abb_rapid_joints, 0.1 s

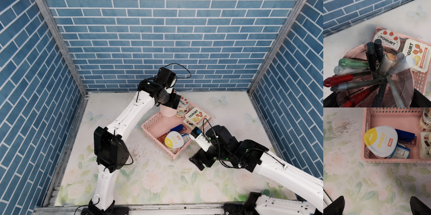R joints 46 63 54 -45 1 0, 209 -97 181, 41 41 -82, 70 -71 0, 92. L joints -32 120 126 -59 -4 -6, 457 26 243, 54 -26 -80, -43 -90 1, 89. Camera -115 77 874, 64 -2 -77, -2 -100 1
T_ROB_R: MoveAbsJ [46.5,63.0,53.9,-44.8,0.5,0.2], vmax, fine, tool0;
T_ROB_R: g_MoveTo 92.0;
T_ROB_L: MoveAbsJ [-32.0,120.4,126.3,-59.2,-4.0,-6.1], vmax, fine, tool0;
T_ROB_L: g_MoveTo 89.1;

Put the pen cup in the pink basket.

T_ROB_R: g_MoveTo 92.2;
T_ROB_L: MoveAbsJ [-32.0,120.4,125.3,-59.1,-3.7,-5.8], vmax, fine, tool0;
T_ROB_L: g_MoveTo 71.8;
